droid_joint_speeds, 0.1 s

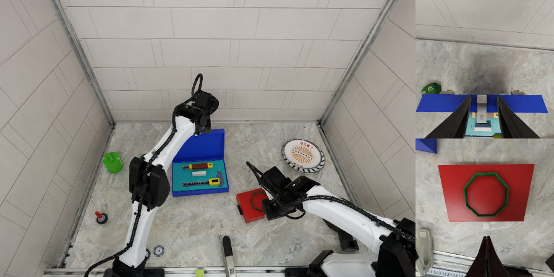R joints 35 75 50 -55 4 20, 204 -178 89, 17 4 -98, 26 -97 1, 0. L joints -25 131 134 -60 -19 -26, 524 100 204, 60 5 -80, 9 -100 0, 44. Camera -122 66 886, 65 -1 -76, -1 -100 1

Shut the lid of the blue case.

[0.00, 0.00, 0.00, 0.00, 0.00, 0.00, 1.00, 0.00, 0.01, 0.00, 0.00, 0.00, 0.00, 0.51]
